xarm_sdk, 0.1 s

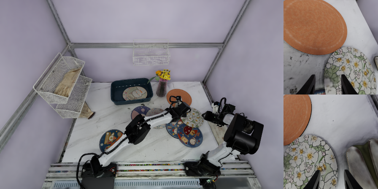R 338 -432 45, 60 15 -79, -21 -92 -33, 39. L 383 -250 62, 62 -45 -65, -29 -89 35, 39. Camera -131 58 877, 64 -1 -77, -2 -100 0
right.set_servo_cartesian([337.5, -431.9, 45.5, -157.2, -31.4, -25.1])
right.set_gripper_position(359)
left.set_servo_cartesian([382.9, -250.2, 61.7, 151.5, -42.8, 2.3])
left.set_gripper_position(358)

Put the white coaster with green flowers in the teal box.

right.set_servo_cartesian([335.5, -427.0, 43.4, -156.1, -31.1, -24.2])
right.set_gripper_position(351)
left.set_servo_cartesian([379.8, -254.4, 48.0, 152.8, -43.5, 0.9])
left.set_gripper_position(349)
